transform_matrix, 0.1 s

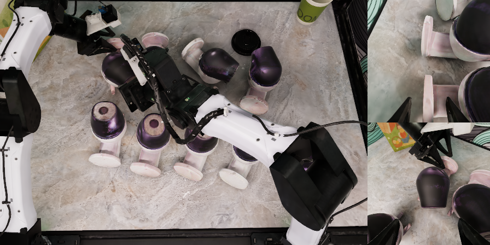R 380 73 135, 56 56 -62, 65 -75 -9, 80. L 538 154 70, 16 -69 -71, -98 -16 -7, 47. Camera -1 -21 828, 37 -3 -93, -1 -100 2
right matrix: 0.512 0.654 0.557 0.380 0.355 -0.751 0.556 0.073 0.782 -0.087 -0.617 0.135; gripper: 0.080
left matrix: 0.061 -0.985 0.162 0.538 -0.711 -0.157 -0.686 0.154 0.701 -0.074 -0.710 0.070; gripper: 0.047

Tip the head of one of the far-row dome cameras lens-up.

right gripper: 0.079
left matrix: 0.082 -0.982 0.168 0.539 -0.705 -0.177 -0.687 0.156 0.704 -0.062 -0.707 0.066; gripper: 0.048
